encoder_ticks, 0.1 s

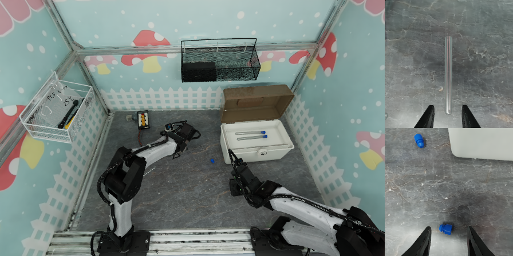R joints 41 63 26 -22 13 29, 220 -167 61, 53 15 -83, 16 -98 -8, 39. L joints -35 113 81 -38 -29 -52, 405 124 79, 50 24 -83, 40 -92 -2, 34. Camera -108 29 884, 62 0 -78, -1 -100 -1
2520,2765,2347,1799,2194,2379,39,1646,3332,2968,1611,1722,1455,34

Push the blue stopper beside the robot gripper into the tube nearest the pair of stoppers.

2480,2794,2392,1725,2124,2187,40,1646,3332,2968,1611,1722,1455,33
